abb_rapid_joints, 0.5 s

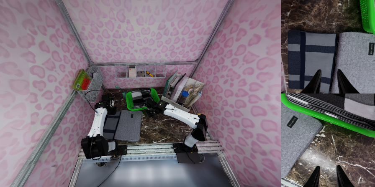R joints 53 97 89 -61 11 22, 260 -13 179, 35 17 -92, 48 -88 2, 30. L joints 7 76 69 -65 2 8, 284 329 169, 31 0 -95, -2 -100 0, 30. Camera -108 66 898, 64 0 -77, -3 -100 -2
T_ROB_R: MoveAbsJ [52.6,97.1,89.2,-61.4,10.6,21.7], vmax, fine, tool0;
T_ROB_R: g_MoveTo 29.5;
T_ROB_L: MoveAbsJ [6.7,76.5,69.3,-64.7,2.4,7.6], vmax, fine, tool0;
T_ROB_L: g_MoveTo 29.6;

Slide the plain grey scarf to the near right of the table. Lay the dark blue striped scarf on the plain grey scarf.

T_ROB_R: MoveAbsJ [59.5,99.5,87.5,-55.5,13.8,28.3], vmax, fine, tool0;
T_ROB_R: g_MoveTo 30.1;
T_ROB_L: MoveAbsJ [22.2,81.4,68.8,-64.5,6.5,27.1], vmax, fine, tool0;
T_ROB_L: g_MoveTo 29.5;
